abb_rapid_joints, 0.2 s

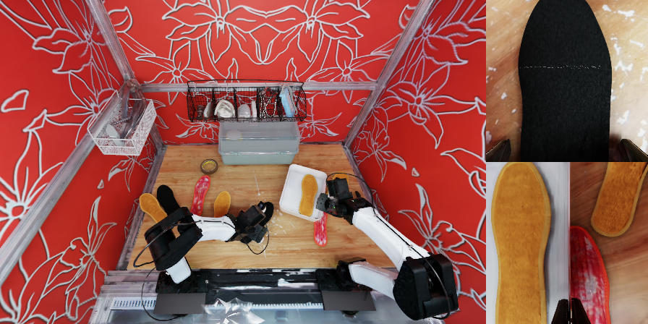R joints 11 66 40 -34 8 30, 279 -280 102, 52 -3 -85, -35 -92 -17, 2. L joints -56 94 40 -5 -9 -14, 222 25 15, 41 -33 -85, -63 -78 -1, 91. Camera -133 76 886, 64 0 -77, -1 -100 0
T_ROB_R: MoveAbsJ [10.8,65.6,39.9,-33.8,8.0,30.4], vmax, fine, tool0;
T_ROB_R: g_MoveTo 1.9;
T_ROB_L: MoveAbsJ [-55.6,94.4,40.4,-4.6,-8.8,-14.0], vmax, fine, tool0;
T_ROB_L: g_MoveTo 90.6;

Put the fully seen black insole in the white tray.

T_ROB_R: g_MoveTo 0.0;
T_ROB_L: MoveAbsJ [-55.4,95.1,37.6,-2.3,-7.7,-13.3], vmax, fine, tool0;
T_ROB_L: g_MoveTo 90.1;
